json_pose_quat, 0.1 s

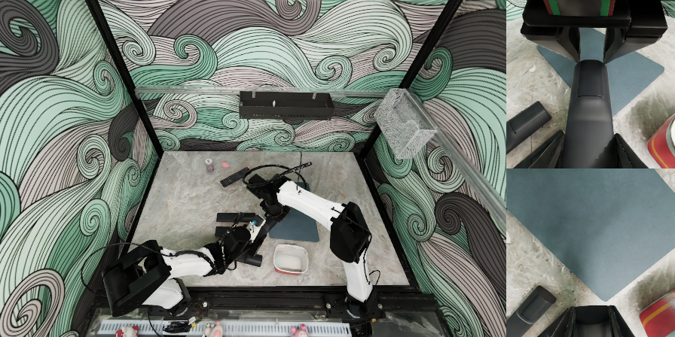R 305 -42 111, 19 -19 -96, -71 -71 0, 33. L 233 28 90, 63 -59 -51, -68 -73 0, 44. Camera -119 64 901, 64 -1 -77, 1 -100 2
{"right": {"position": [0.305, -0.042, 0.111], "rotation": [0.051, 0.915, -0.380, 0.123], "gripper": 0.033}, "left": {"position": [0.233, 0.028, 0.090], "rotation": [0.181, 0.808, -0.318, 0.462], "gripper": 0.044}}

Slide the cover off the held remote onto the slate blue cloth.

{"right": {"position": [0.305, -0.042, 0.107], "rotation": [0.055, 0.915, -0.380, 0.120], "gripper": 0.032}, "left": {"rotation": [0.182, 0.807, -0.318, 0.463], "gripper": 0.000}}
